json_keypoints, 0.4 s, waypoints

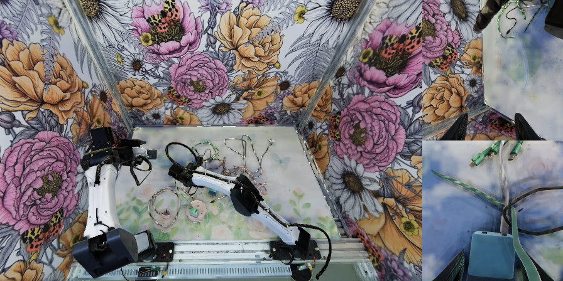R 339 111 15, 50 -18 -85, -30 -96 2, 61. L 330 326 293, 69 -33 -64, -67 3 -74, 52. Camera -127 57 887, 64 -2 -76, -1 -100 1
{"right": {"points": [279.4, 132.3, 117.1, 350.9, 150.0, 14.1, 326.9, 72.4, 16.1]}, "left": {"points": [246.5, 365.9, 369.2, 305.8, 327.1, 265.9, 353.8, 324.7, 319.4]}}

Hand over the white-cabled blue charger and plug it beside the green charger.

{"right": {"points": [279.6, 133.0, 118.5, 351.6, 151.1, 15.7, 326.9, 72.8, 17.4]}, "left": {"points": [246.5, 365.3, 369.5, 305.7, 327.2, 265.9, 354.0, 324.5, 319.7]}}
